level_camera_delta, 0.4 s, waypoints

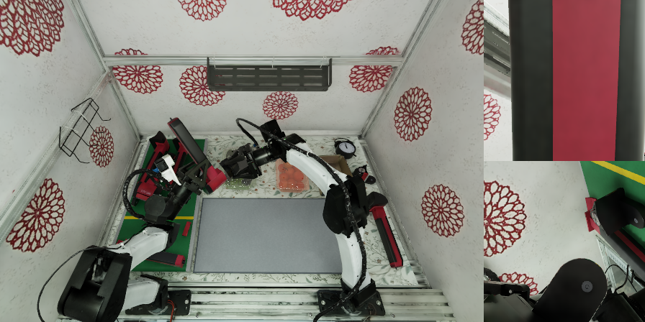R -38 658 502, -91 36 -21, 41 85 -32, 57. L -126 573 463, 55 -39 74, 51 -54 -67, 35. Camera 892, -1 77 63, 100 1 0

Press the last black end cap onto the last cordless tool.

R491490492502498501459 L500500500500500500465
